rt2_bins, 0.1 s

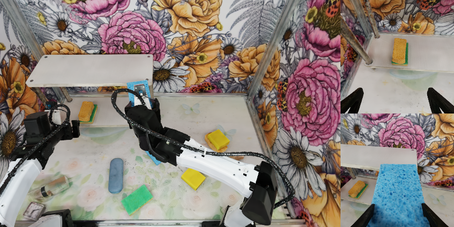R 330 22 377, 96 22 -18, 23 -97 -1, 65. L 350 341 230, 85 8 -52, 9 -100 -1, 93. Camera -139 -68 880, 64 -2 -77, -1 -100 1

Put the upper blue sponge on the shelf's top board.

0 138 130 133 128 129 127 111 123 128 131 129 129 129 0
